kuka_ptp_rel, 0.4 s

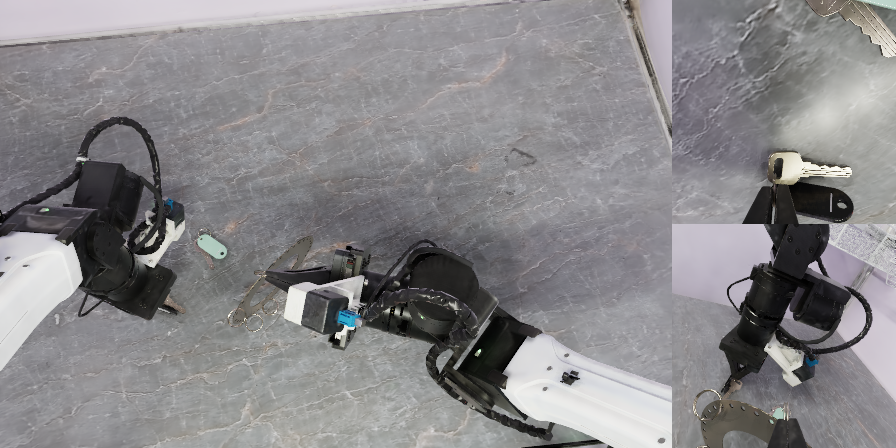R joints 45 90 36 47 -24 -26, 262 53 194, 35 93 -11, 88 -29 39, 2. L joints -11 103 65 -53 -1 18, 297 246 32, -3 1 -100, -50 -86 0, 2. Camera 127 3 741, 33 -3 -94, -11 -99 0

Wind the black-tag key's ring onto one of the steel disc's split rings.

R: PTP_REL {A1 8.62, A2 -2.30, A3 -2.41, A4 0.47, A5 21.14, A6 3.41}
R: GRIP(0.0)
L: PTP_REL {A1 0.20, A2 -0.04, A3 -0.06, A4 -0.10, A5 0.12, A6 -0.15}
L: GRIP(0.0)
